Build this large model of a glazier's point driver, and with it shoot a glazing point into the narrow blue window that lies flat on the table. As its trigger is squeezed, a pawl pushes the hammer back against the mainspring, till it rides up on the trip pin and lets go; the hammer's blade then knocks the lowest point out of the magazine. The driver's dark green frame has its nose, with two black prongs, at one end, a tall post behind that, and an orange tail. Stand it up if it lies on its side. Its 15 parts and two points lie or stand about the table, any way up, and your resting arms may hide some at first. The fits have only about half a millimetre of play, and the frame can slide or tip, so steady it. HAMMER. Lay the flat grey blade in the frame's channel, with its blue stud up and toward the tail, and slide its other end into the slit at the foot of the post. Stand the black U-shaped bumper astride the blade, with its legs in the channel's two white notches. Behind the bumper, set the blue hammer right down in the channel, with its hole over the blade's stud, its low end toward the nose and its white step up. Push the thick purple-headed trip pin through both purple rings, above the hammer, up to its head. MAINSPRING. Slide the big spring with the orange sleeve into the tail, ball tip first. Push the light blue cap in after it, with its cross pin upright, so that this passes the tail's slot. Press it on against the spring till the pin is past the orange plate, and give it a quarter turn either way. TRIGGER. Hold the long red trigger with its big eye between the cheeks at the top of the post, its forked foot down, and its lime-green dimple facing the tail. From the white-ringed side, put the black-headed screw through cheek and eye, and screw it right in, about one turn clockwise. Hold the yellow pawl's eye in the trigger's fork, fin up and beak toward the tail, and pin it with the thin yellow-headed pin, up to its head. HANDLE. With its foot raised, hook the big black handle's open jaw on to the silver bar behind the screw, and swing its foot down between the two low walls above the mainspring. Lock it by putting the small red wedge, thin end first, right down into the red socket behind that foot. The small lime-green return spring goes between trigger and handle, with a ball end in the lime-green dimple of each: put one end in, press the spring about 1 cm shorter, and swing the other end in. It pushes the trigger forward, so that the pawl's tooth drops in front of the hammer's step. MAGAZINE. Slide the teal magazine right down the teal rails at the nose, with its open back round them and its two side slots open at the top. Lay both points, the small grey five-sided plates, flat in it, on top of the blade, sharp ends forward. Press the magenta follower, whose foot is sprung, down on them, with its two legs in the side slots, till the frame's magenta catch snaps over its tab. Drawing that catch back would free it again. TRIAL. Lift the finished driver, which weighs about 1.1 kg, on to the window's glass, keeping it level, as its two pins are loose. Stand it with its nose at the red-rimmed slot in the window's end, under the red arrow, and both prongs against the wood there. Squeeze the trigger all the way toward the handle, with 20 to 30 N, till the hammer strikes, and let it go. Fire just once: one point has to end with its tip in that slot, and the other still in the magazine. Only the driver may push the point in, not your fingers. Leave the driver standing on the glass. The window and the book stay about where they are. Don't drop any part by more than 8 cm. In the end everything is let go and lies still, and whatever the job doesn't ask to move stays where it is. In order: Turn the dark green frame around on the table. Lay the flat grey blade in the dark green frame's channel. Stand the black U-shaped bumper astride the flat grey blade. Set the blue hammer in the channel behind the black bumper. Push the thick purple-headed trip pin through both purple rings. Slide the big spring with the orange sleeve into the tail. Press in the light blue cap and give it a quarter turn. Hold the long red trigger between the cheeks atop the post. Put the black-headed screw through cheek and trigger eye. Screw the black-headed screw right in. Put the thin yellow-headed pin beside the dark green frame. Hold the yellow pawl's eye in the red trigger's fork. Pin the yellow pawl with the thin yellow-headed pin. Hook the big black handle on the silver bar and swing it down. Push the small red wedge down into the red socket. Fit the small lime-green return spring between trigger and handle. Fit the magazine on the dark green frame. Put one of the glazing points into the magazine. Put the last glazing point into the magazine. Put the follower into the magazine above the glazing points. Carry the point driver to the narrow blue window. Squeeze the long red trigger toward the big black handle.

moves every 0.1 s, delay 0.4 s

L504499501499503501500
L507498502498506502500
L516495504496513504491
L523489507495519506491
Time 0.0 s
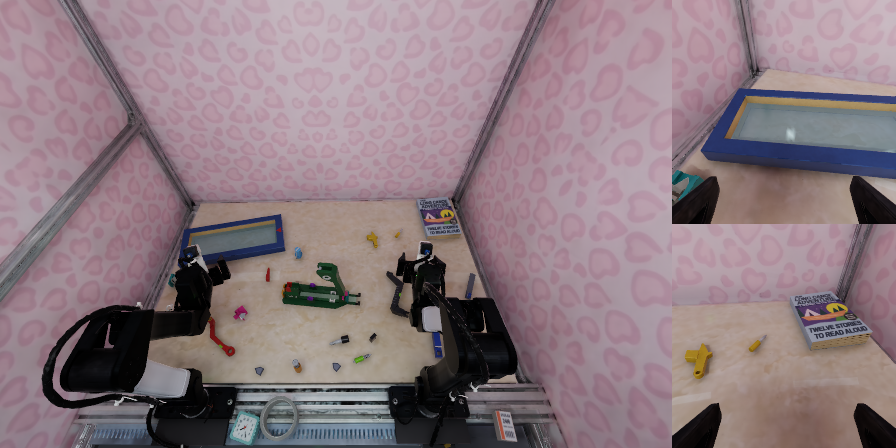C550 R568694379517528595598495483095 L395693373470531590595500531095

L528483510496523507485
L531479513496525507490
L532481512495526508485
L532483510494527508490
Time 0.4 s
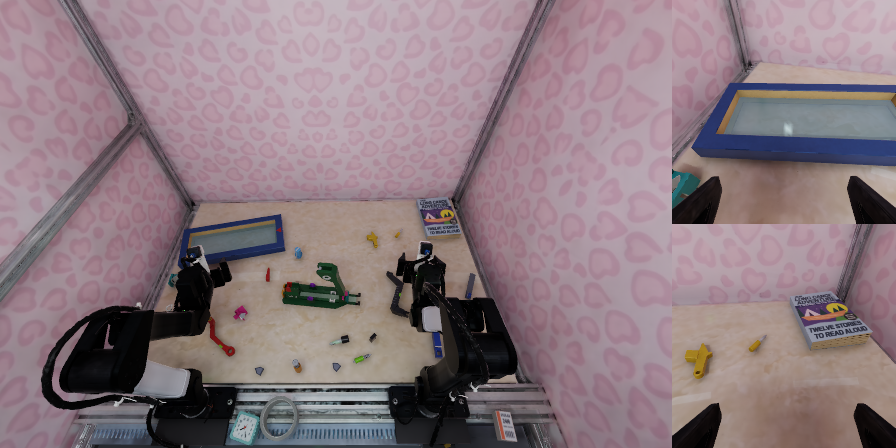C550 R568694379517528595598495483095 L399695373478537590597503522087

L533484508494527508485
L534484507494528508490
L537483502494528508492
L541481497495528508500
